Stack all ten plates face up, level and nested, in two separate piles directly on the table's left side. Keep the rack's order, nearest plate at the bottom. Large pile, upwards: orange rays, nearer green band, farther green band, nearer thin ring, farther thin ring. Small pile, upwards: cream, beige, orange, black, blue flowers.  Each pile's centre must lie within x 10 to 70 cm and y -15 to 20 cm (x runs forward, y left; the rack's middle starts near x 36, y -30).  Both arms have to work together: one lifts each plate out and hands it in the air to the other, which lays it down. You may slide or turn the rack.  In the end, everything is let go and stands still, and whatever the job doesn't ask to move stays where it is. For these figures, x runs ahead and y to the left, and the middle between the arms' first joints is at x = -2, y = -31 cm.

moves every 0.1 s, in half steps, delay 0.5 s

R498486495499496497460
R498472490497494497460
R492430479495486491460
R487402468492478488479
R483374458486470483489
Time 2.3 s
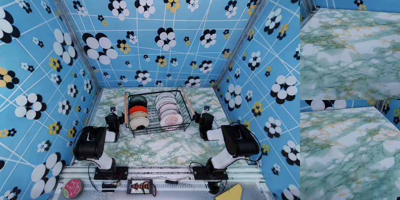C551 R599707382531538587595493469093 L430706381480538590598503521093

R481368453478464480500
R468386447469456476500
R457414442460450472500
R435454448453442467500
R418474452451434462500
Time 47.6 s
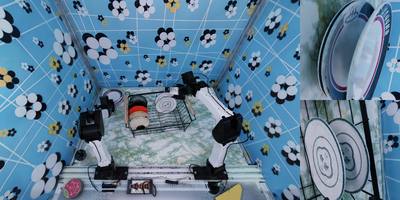C551 R537668398459576550506448585037 L415708412490557581494418557004

R517534492487504490500 L497490507
R512522492492502494500 L498494506
R507508494 L500494504
L500494504
R499496497 L501496503
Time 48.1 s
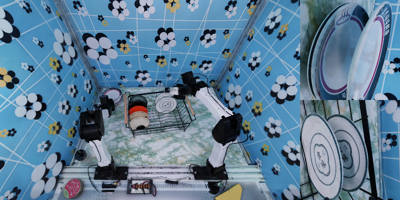C551 R539670398462578549505449586037 L414706414488553584492415553004

R498494499
R498494499
R498494499
R498494499
R498494499
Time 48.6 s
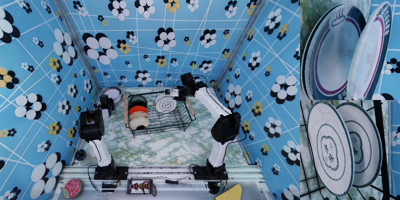C551 R540674397465582546504452588037 L414705415488552584492415552004

R498494499
R498494499
R497492501
R497490501
R499490502
R499490502
R497492501
R497492501
R492502508501500503500 L500510496498502499497
R490512513 L501518494497502497497
R481530524497502501500 L501532492495504496497
R475550533 L503548488492504492497
R473566537494504499500 L503552488494504493497
R472572534494504499500 L506550487496506494497
R474558519496504500476 L503536488498504495497
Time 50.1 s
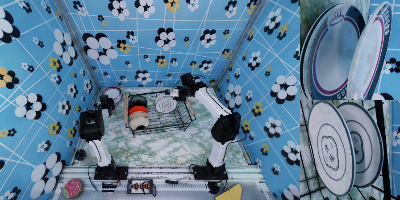C551 R540674398465581546504452588037 L414705415488552584492415552004

R480546507500504500476 L502526490
R488538486501504498487 L499516491
R496528470503504499500 L499512493
R499506467504504500500 L499512491
R498496469504502500500 L499514491
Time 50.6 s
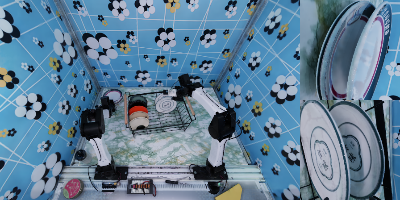C551 R537680403464581547505452587021 L415712414490556582491417556004

R496498485504502500485 L500514489502502496514
R496506494501504498485 L499514491499502497510
R497512497 L499512491499500497507
R497512497 L499516491
R497512497 L502518490494500498500
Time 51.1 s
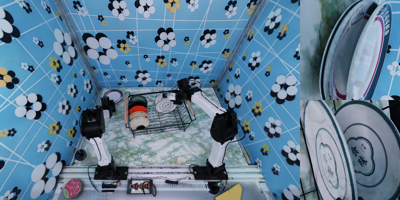C551 R537683398464580548505450587014 L415712414490556583491417555004

R497512497 L502518490493500497500
R497512497 L501516492492500499500
R501504498497502501496 L501514494488500497500
R503496499498500506496 L501514494484500497500
R509474499496498515496 L500508496476500496500
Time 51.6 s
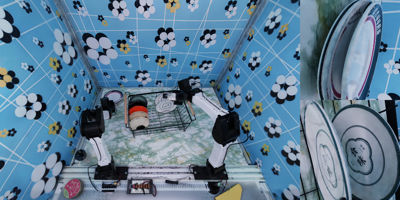C551 R537683397464579549506449586004 L415712414491553584491415552014

R515450500493498525496 L499498502469500496500
R513422499491500537496 L501486494469500496500
R513394501491502546496 L502484479471500496500
R495386496483514554496 L505470459481500498500
R481390494475522559496 L507444449491500501500
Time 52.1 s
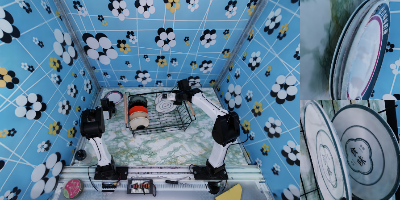C551 R536682397464579550507449586004 L415714412492558581490419558014

R467398490463534560496 L507404444506500502500
R462408492455540564496 L507394438509502504500
R464426498449546563496 L515394428508512501523
R465444496443550563496 L524394423504522502523
R460456492441552562496 L537394414500534500512
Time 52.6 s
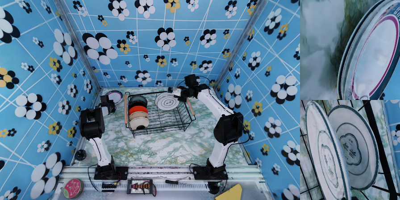C551 R542672398454576546525461589004 L416712410493568573489427567014

R455456487443552563496 L547394405497546501500
R442460482444552565496 L558400401496552500500
R433460478446552566496 L565400399494556499500
R432462475447552567496 L588404411496558500500
R435448474454554567496 L608410416496560500500
